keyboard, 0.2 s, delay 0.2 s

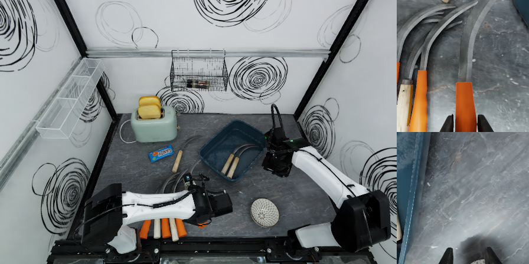R 326 724 412, 13 96 25, 87 1 -49, 31. L -8 757 288, -12 84 53, 94 -7 33, 22. Camera 872, 1 76 65, 100 -1 0

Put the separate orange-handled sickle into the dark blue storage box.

L> d29 f3 w51 e9 x22
